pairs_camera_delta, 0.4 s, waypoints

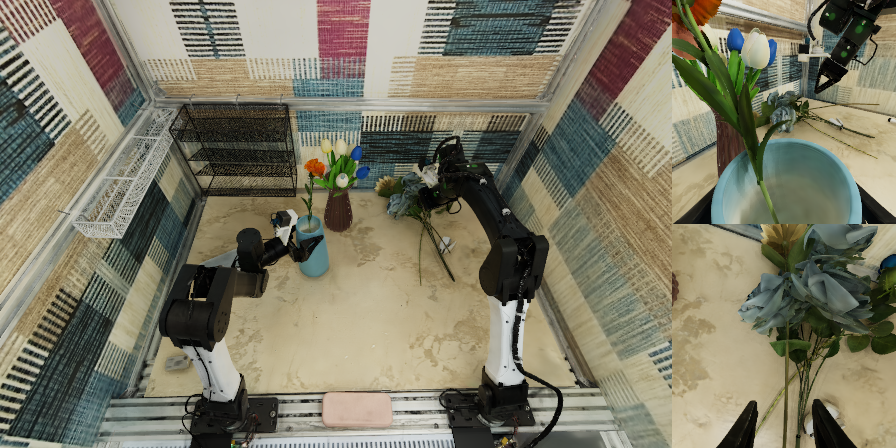R 279 -66 972, -16 21 96, 94 -28 22, 39. L -70 15 878, 81 -46 36, 58 62 -52, 77. Camera 884, 0 -62 -78

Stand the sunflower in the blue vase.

R: position x=-10 y=-13 z=+49 rotation rx=+0.6 ry=+0.9 rz=+0.5 grip=-12 | L: position x=+0 y=+0 z=+0 rotation rx=+0.1 ry=+0.0 rz=+0.0 grip=-42
